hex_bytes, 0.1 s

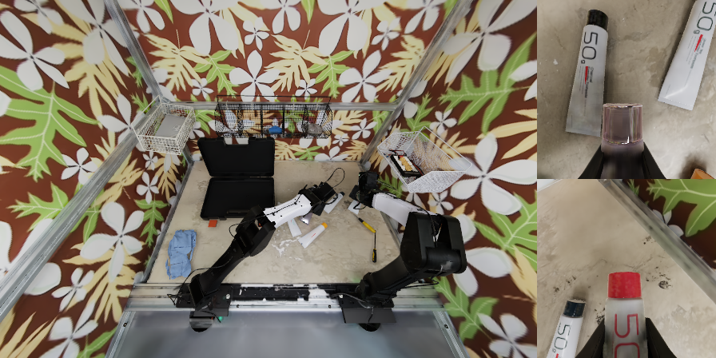R 466 702 456, 39 76 52, 80 -1 -60, 30. L 225 737 420, 25 85 46, 85 4 -53, 30. Camera 797, 0 78 63, 100 0 0

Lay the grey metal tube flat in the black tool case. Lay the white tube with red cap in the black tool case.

7DE6BE76085B8217ACBE68076E376B81C8347BDBD9
